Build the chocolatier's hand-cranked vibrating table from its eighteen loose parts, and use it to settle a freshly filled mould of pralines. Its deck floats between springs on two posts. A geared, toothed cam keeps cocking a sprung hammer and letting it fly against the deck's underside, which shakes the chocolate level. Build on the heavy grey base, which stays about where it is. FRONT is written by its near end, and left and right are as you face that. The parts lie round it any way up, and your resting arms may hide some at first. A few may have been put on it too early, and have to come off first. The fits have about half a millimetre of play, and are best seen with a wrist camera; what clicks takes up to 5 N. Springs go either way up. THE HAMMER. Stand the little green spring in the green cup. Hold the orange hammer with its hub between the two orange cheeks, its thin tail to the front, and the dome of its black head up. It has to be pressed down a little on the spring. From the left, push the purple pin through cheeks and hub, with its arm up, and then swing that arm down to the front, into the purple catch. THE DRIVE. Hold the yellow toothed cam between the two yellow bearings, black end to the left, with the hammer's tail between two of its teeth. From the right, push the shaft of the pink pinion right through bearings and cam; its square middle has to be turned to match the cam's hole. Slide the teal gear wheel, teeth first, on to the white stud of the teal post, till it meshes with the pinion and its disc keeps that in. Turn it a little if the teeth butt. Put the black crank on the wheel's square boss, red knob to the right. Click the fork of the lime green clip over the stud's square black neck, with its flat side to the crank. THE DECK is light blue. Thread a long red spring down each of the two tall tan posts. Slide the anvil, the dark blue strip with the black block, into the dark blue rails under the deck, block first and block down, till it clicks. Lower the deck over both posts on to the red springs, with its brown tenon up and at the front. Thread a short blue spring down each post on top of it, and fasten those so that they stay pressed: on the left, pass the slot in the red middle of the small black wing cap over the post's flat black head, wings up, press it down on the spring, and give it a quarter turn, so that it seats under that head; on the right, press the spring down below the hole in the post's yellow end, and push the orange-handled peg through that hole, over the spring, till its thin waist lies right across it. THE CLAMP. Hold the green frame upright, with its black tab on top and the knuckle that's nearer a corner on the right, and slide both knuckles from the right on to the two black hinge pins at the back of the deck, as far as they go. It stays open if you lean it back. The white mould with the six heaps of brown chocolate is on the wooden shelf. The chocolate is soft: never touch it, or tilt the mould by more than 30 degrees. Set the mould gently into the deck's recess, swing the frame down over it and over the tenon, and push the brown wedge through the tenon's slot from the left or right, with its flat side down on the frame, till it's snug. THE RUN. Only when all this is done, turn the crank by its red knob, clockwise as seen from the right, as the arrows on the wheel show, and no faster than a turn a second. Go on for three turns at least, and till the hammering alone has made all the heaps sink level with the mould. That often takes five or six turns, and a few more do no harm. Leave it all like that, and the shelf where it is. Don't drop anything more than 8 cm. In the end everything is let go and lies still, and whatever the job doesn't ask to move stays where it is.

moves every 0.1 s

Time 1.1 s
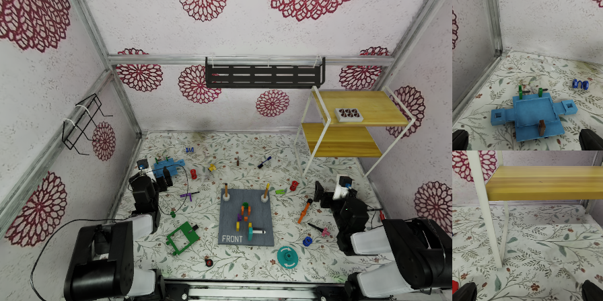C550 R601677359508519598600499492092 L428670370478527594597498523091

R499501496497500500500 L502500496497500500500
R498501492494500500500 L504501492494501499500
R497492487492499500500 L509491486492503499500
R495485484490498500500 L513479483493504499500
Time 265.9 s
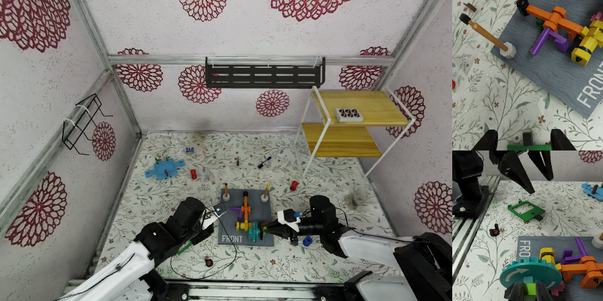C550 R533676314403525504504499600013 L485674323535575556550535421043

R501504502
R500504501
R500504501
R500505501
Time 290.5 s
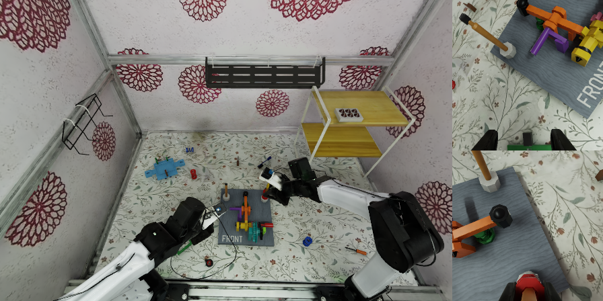C550 R541689355439574528543501590030 L485674323535575556550535421043

R501500499500501499507
R495491500501499503500
R492486500503497506500
R490485501503496507500
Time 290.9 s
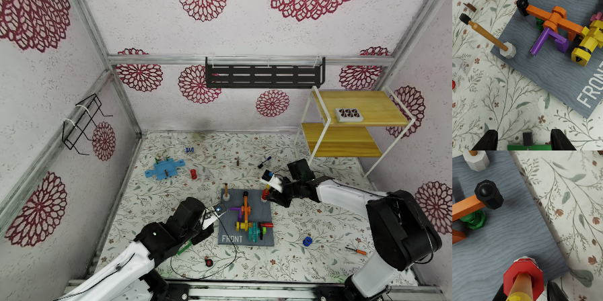C550 R543692354444578528546501589033 L485674323535575556550535421043

R489484502504496508500
R488483502504496508500
R488484502504496508500
R490485502504497507500
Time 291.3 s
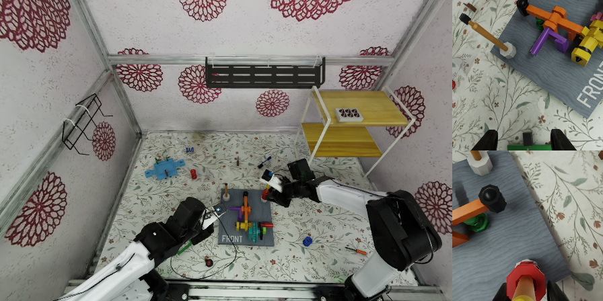C550 R542691354442577528545502589033 L485674323535575556550535421043

R492486502503497505500
R495489501503498504500
R497491501502499502500
R498493501
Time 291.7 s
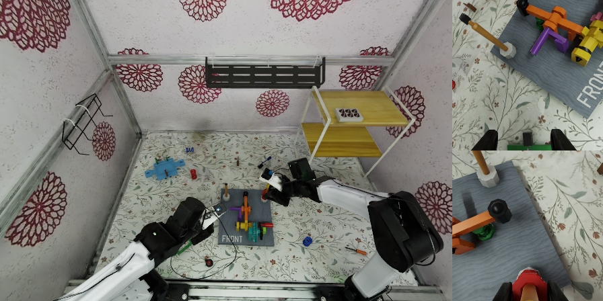C550 R541689354438574528543502590033 L485674323535575556550535421043

R500497501
hold
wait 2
R505496500 L499502510497503499500
R510491499 L498503519494506499500
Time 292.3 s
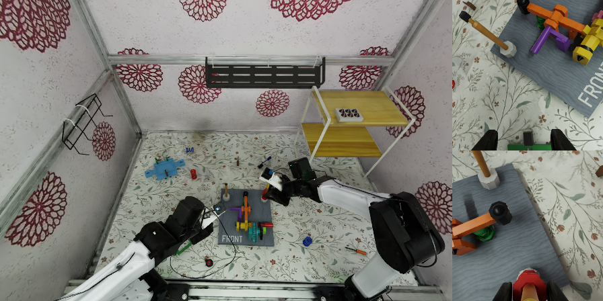C550 R540688354438573528543501590033 L485674324535576556550535421043

R513487497500501500500 L494505530492508500500
R514485496 L495502535492510500500
R513488495 L497500531494511500500
R511494494499499500500 L496497532495512500500
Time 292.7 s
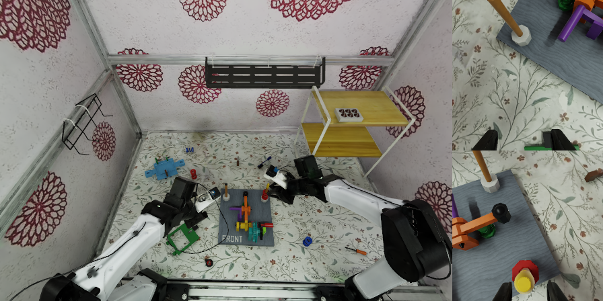C550 R543682354438572531544500590033 L479679336532584545548526416043

R508498494 L494499532494512501500
R507499495 L491503532492511502500
R506501495 L489507530490510503500
R505502496 L488508528489511503500
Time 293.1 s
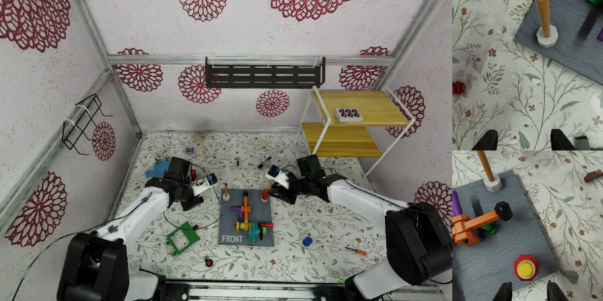C550 R545681353437572530543500590033 L475680349531588537542522412043

R504502497 L488508526489510503500
R504503497 L487508525488509503500
R504502497 L487508525487509502500
R504502497 L487508523487509502500
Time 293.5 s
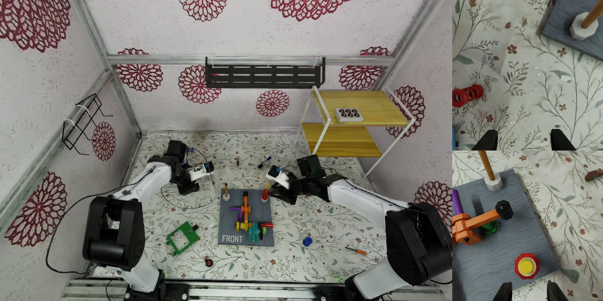C550 R545681353437572530543500590033 L469682362529592528536517408043

R503502498 L486510523487508502500
R502502498 L487511522486508502500
R501502499 L488510521485508502500
L488510518486507502500
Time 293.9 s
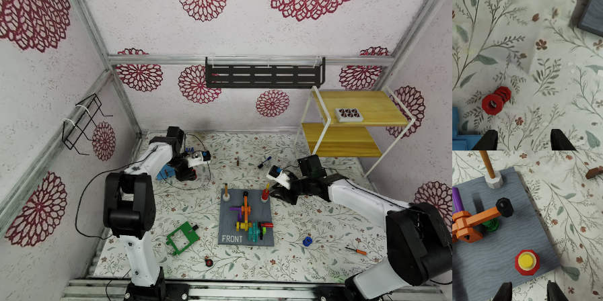C550 R545681352437572529543501591033 L465683376526595519530511405043

L489509510486507502500
L491509504487506501500
L492509501488505501500
L495509494489503501500
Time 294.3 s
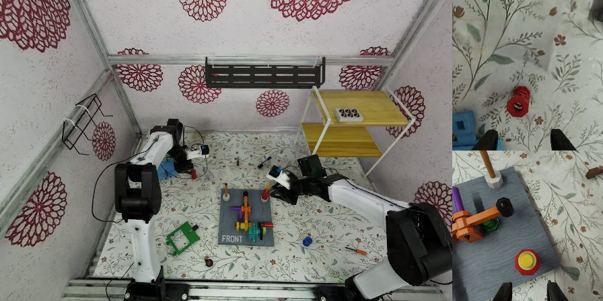C550 R546681352437572529543501591033 L462684383525596513525506403043

L496508493491502500500
L497507494493502500500
L497507498494501500500
L497508500495501500500
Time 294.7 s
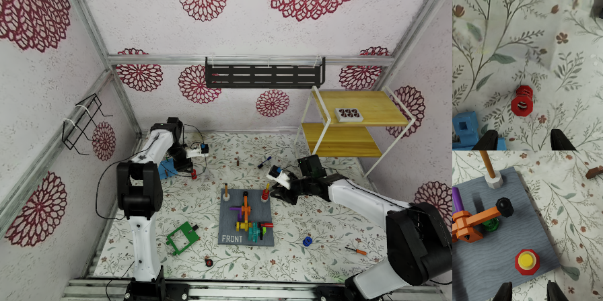C550 R546681352437572529543501591033 L462684384525596511523505403043

L497508500495501500500
L497508500495501500500
L497507500495501500500
L497508497495500500500
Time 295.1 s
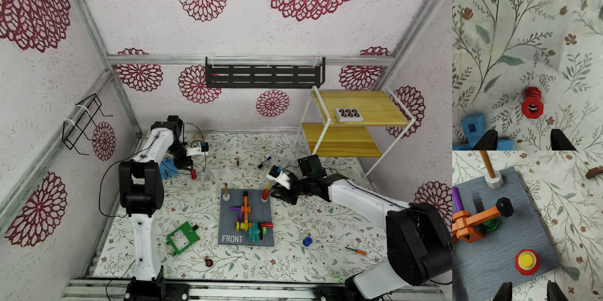C550 R546681352437572529543501591033 L462684387525596512523506403043

L497508494494500500500
L498508492494500500500
L498508492494500500500
L498509492494500500500
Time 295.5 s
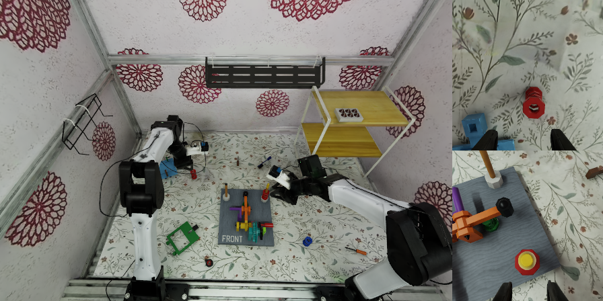C550 R546681352437572529543501591033 L462684387525596512523506403043

L498509492494500500500
L498507493495500500500
L499504495497500500500
L500500498
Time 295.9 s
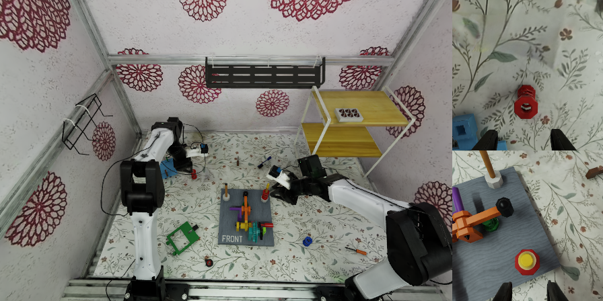C550 R546681352437572529543501591033 L461686385525597507523501403043

hold
hold
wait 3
L503508502500502500500
L506514504501503500500
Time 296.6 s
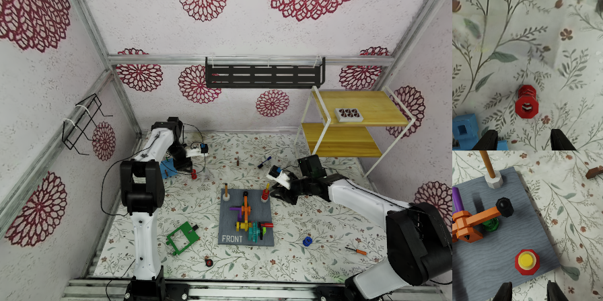C550 R546681352437572529543501591033 L461686386525597507522502403043

L506515503500503500500
L506517503
L506518500
L507519499
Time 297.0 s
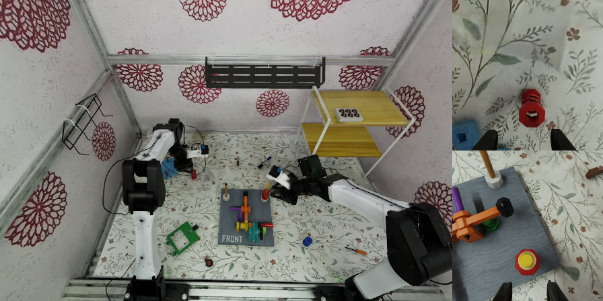C550 R546681352437572529543501591033 L461690387525597508521502402043

L507519498
L506516499499502500500
L506516498
L506516497498501500500
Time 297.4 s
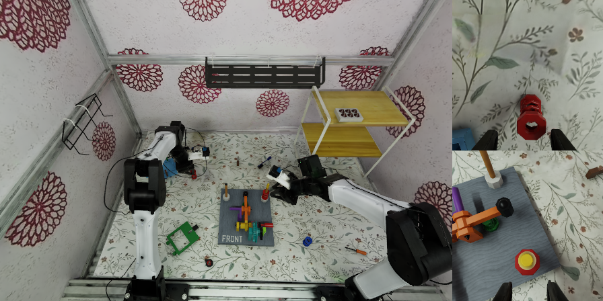C550 R546681352437572529543501591033 L462692387525597508520502402043

L506516495
L506514495
L505511495
L504509496
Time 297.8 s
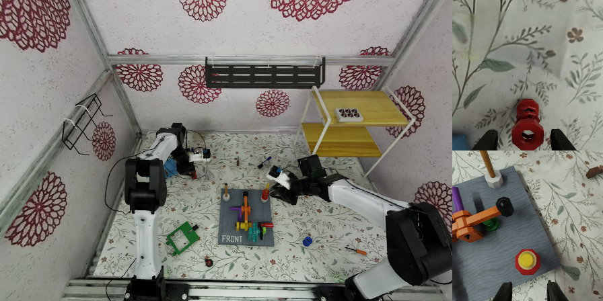C550 R546681352437572529543501591033 L463695386525597507520502402043

L504507497
L504507496
L503505497
L502503498
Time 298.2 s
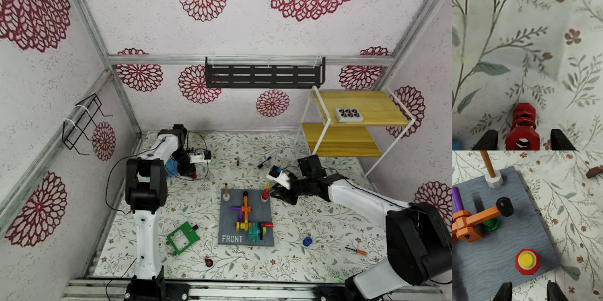C550 R546681352437572529543501591033 L464696385525597506519501402043

hold
hold
hold
hold
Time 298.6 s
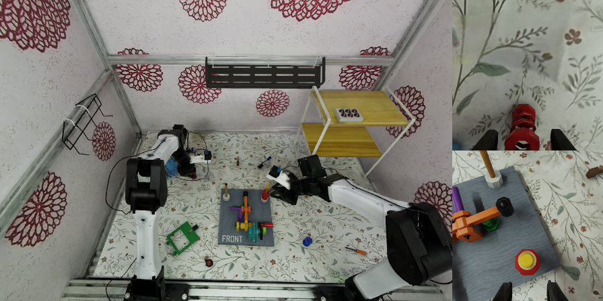C550 R546681352437572529543501591033 L464697385525597506519501402043

L500500500499500500460
L500500500499500500460
L500500500499500500477
L500499501499500500477
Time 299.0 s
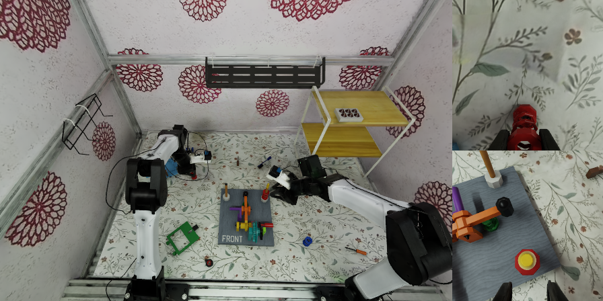C550 R546681352437572529543501591033 L464697385525597505519501402024

L500499501500500500477
L500498502
L500498501
L500498501
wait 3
L500493498499500500490
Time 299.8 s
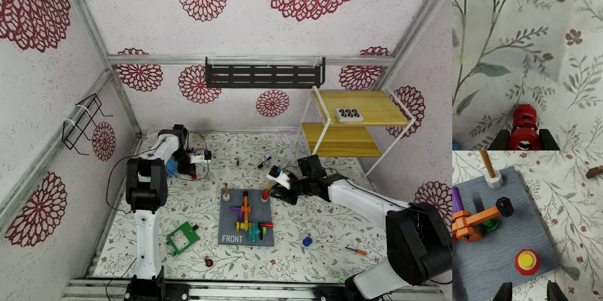C550 R546681352437572529543501591033 L464697386525597505519500402024

L500488494497500500490
L502477491
L505470487497499500490
L511460482497499500490
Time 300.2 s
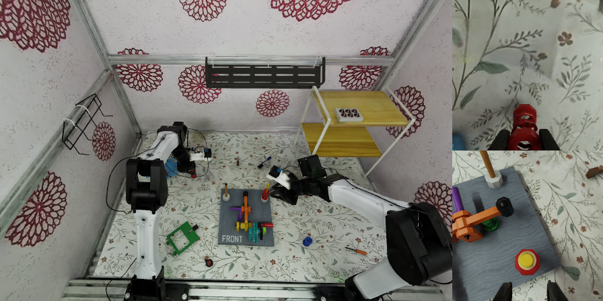C550 R546681352437572529543501591033 L464692384525597503520498402024

L516448479498498500490
L521434478
L523425478503497500490
L526428476505496499490
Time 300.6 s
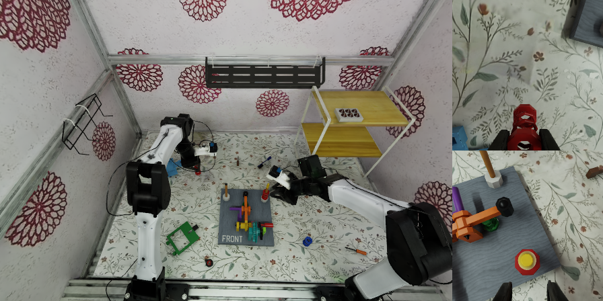C550 R546681352437572529543501591033 L472678380525597502520497402024

L528436473504495499490
L530451471503494499490
L532460473503494499490
L526469477504494499490
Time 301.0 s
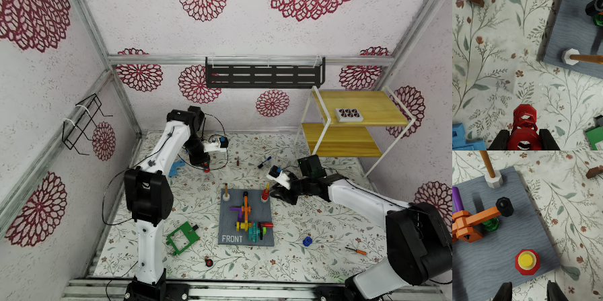C550 R546681352437572529543501591033 L483664372526596505523499403024

L525474475503493499490
L525477474503493499490
L526477478504493499490
L527480479505494498490
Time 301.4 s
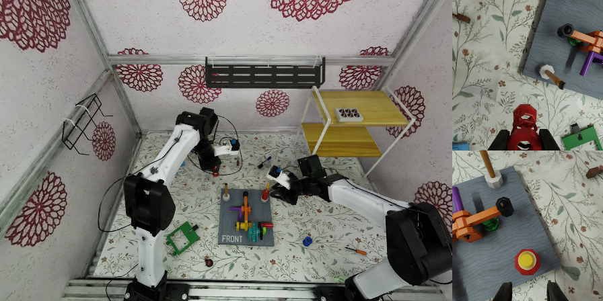C550 R546681352437572529543501591033 L492660364526596506526499404024

L524483482505494498490
L519487485504494498490
L512488492505495498490
L509492494505495498490
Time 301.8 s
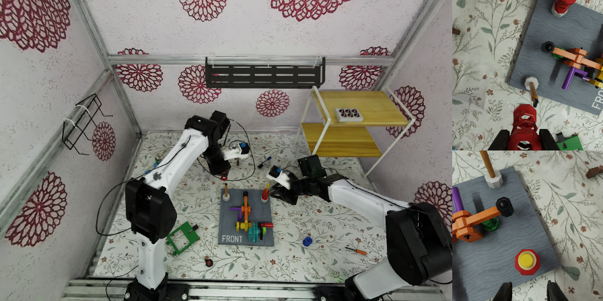C550 R546681352437572529543501591033 L499659359526596507530499404024

L507495495505496498490
L506495495505497498490
L506494496505498498490
L503494498505498498490
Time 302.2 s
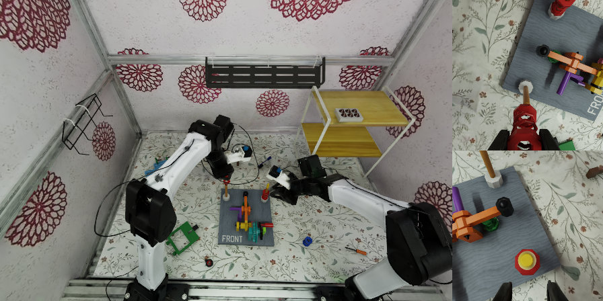C550 R546681352437572529543501591033 L502661357525596507532498405024

L500495499505499498490
L499496499505499498490
L499494499505499498490
L498492499505500498490
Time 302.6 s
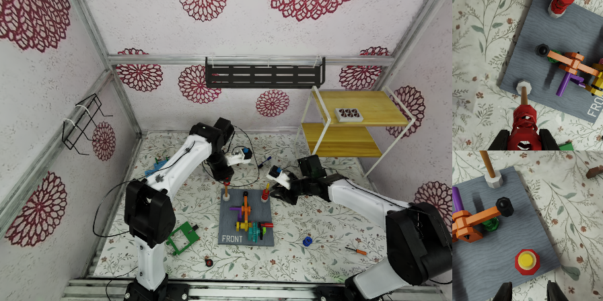C550 R546681352437572529543501591033 L502663356525597507533498406024

L498492498504500498490
L498492498504500499490
L499492499504500499490
L499491499504500499490
L499491499504500499490
L499491498504500499490
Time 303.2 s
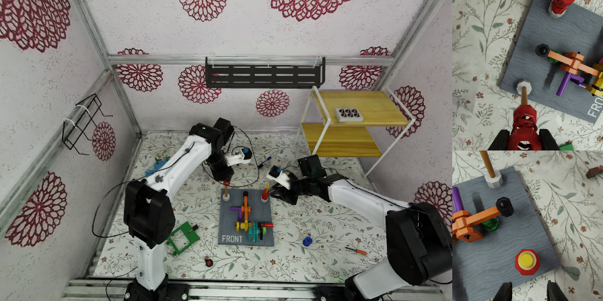C550 R546681352437572529543501591033 L501663356525597507533498406024

L499491499504500499490
L499492499503500498490
L499494500
L499497501
